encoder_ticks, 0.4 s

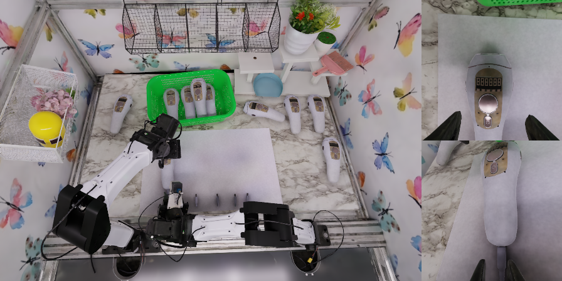R joints 87 127 81 -10 50 74, 151 178 46, 78 32 -53, 12 -92 -38, 20. L joints -26 89 64 -49 -10 -29, 304 185 108, 33 3 -94, 6 -100 -1, 69. Camera -39 40 894, 44 -3 -90, -3 -100 2
3043,3489,2969,1934,2622,2892,20,1750,3057,2781,1488,1936,1716,69

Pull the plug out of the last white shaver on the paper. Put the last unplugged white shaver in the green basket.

3043,3489,2969,1934,2622,2892,21,1734,3027,2733,1461,1958,1696,70
